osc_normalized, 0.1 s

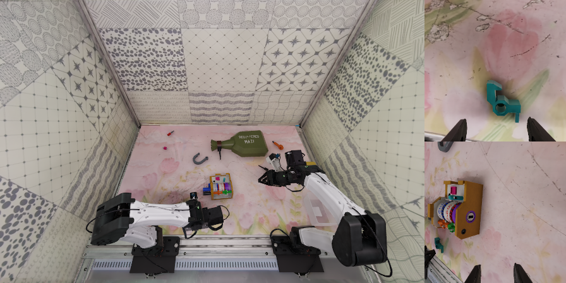R 249 -184 127, 25 60 -76, 17 -80 -58, 31. L 90 134 46, 26 8 -96, 15 -99 -4, 57. Camera -128 62 882, 63 0 -77, 0 -100 0

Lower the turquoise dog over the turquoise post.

[0.000, 0.000, 0.000, 0.000, 0.000, 0.000, 0.35, 0.002, 0.001, -0.008, 0.000, 0.000, 0.000, -0.26]
